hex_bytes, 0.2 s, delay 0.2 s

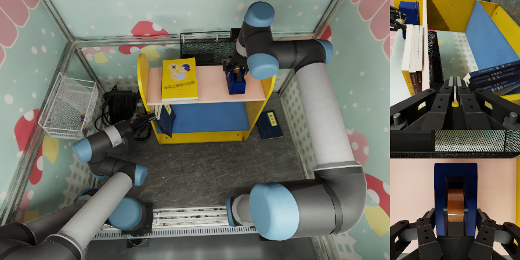R 175 606 596, -2 97 22, 100 0 5, 55. L -174 716 448, 71 27 65, -16 96 -23, 4. Camera 1075, 1 88 48, 100 -1 0

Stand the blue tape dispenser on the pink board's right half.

7EF800834800800800D18800800800800800800F4A
